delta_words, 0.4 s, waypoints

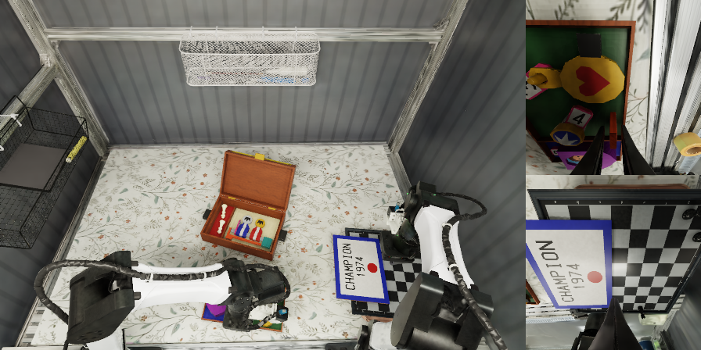R 335 754 332, 0 100 -1, 99 0 -10, 0. L -59 852 219, -1 100 0, -13 -1 -99, 24. Camera 882, 0 77 63, 100 0 0

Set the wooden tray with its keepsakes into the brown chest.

R right 0 L down 3 near 1 tipleft 1 close 4
